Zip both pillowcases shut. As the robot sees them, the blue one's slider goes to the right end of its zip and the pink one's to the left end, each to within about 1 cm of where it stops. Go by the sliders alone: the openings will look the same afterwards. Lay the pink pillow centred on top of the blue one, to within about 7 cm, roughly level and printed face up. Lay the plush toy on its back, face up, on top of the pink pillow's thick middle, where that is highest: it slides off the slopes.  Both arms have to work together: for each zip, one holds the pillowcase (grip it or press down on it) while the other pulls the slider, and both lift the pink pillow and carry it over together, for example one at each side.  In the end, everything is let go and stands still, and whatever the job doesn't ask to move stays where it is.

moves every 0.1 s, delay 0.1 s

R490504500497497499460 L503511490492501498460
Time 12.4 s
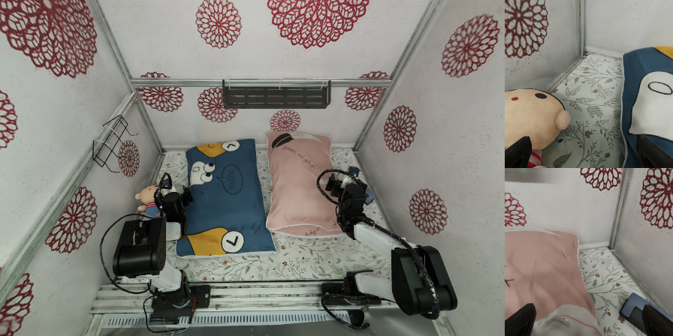C549 R597672385529517594596496472093 L411694382459529587590499543093

R480508500493493498460 L507522480484503497460
R468509500491489498468 L510523469479504496468
R459506501491486497488 L511520463478504495489
R455498503493485497494 L512518461478504495494
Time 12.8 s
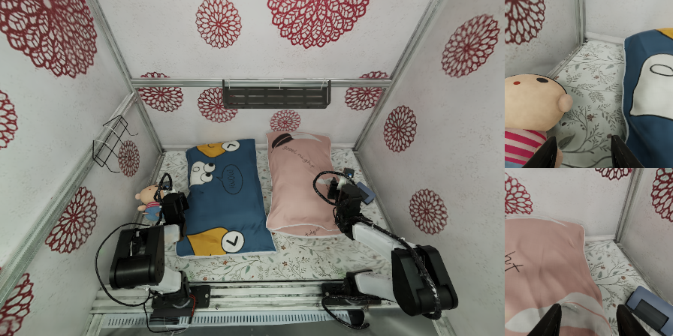C549 R592677385523524594597493478045 L413696377462539584591502541046

R454491504495485498500 L512519460478504494500
R454490504495485498500 L512520459477505494500
R454492504495485498500 L512519459478505494500
R454495504494485498500 L512515461479505495500
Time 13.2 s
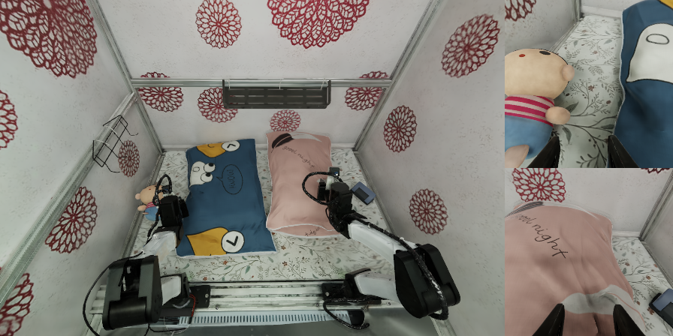C549 R578677385509531595599490493043 L416697366467554578593504536043

R454497504493485497500 L512511463480504495500
R454499503493484497500 L511506464481504495500
R453499503493484497500 L510503465481504495500
R453500503493484498500 L511502465482505496500
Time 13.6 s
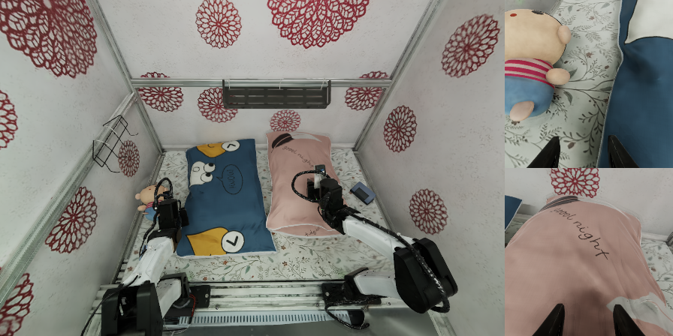C549 R564677386496537593599488509043 L420700356473568569595505532043

R452500503493484498500 L510503464481505496500
R453500502493484498500 L510504463481505496500
R453500502493484498500 L510503463482505496500
R453501501493483498500 L510501463482505496500
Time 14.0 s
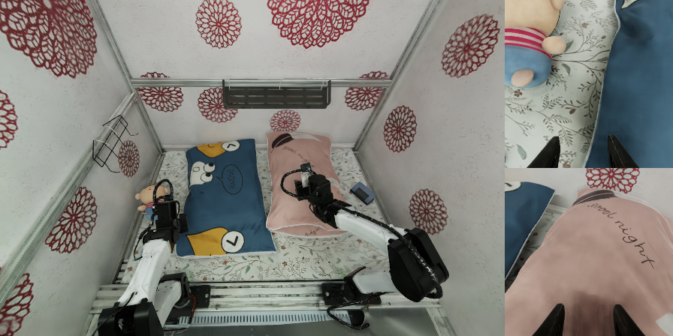C549 R550679386483545588596487525043 L423700347479579558596505527043

R452502501493483498500 L510500463483505496500
R452503500493483498500 L510500463483504496500
R452503500493483498500 L510500462483504496500
R452504500493483498500 L510500462482504496500
